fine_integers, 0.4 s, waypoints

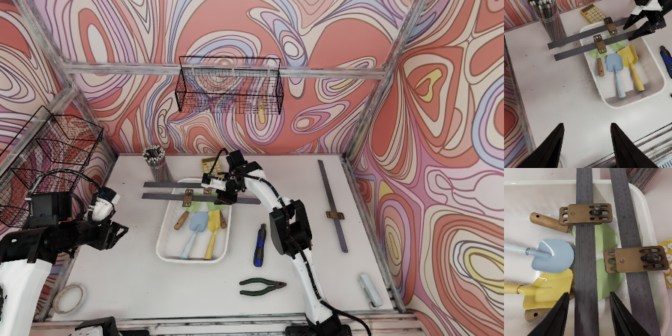R 465 23 87, 6 61 -79, 100 -8 1, 51. L 258 287 256, 56 -24 -79, -38 -92 1, 59. Camera -77 -74 910, 64 -4 -76, -3 -100 3
46535,2261,8718,-19269,-17809,-6753,5068,25823,28707,25594,28020,-5510,9452,5938

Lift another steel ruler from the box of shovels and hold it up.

46458,2730,8024,-19234,-17851,-6695,4988,25824,28692,25590,28012,-5509,9452,6042
